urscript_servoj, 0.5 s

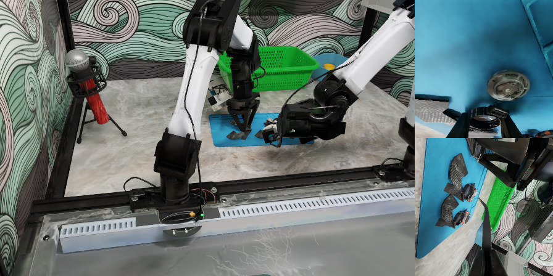R joints 86 99 48 -34 69 -23, 175 -38 96, 94 -1 -35, 34 29 89, 8. L joints -36 122 89 -61 11 -84, 290 59 20, -16 -11 -98, 75 -66 -5, 36. Camera -662 364 557, 84 -17 -51, -18 -98 2
servoj([1.5064, 1.7252, 0.8440, -0.5985, 1.2028, -0.4038]) # right
rq_move(232) # right
servoj([-0.6209, 2.1266, 1.5476, -1.0595, 0.1863, -1.4679]) # left
rq_move(158) # left

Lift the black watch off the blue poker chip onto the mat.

rq_move(255) # right
servoj([-0.6330, 2.0810, 1.5519, -1.0608, 0.2041, -1.5025]) # left
rq_move(170) # left
